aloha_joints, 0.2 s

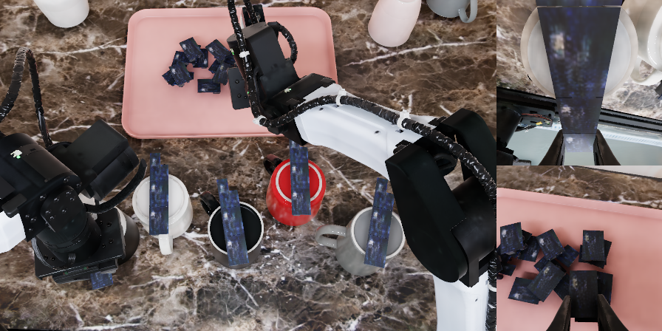R joints 35 121 81 -6 16 16, 469 -23 62, 69 17 -70, 23 -97 0, 26. L joints -38 75 57 -78 8 -53, 127 177 120, -16 -5 -99, 28 -96 0, 26. Camera 5 -9 787, 38 -1 -93, 1 -100 2
[-0.663, 1.308, 0.991, -1.355, 0.140, -0.927, 0.27, 0.618, 2.118, 1.410, -0.102, 0.279, 0.279, 0.27]

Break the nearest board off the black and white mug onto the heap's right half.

[-0.663, 1.308, 0.991, -1.355, 0.140, -0.927, 0.00, 0.619, 2.093, 1.377, -0.096, 0.301, 0.293, 0.00]
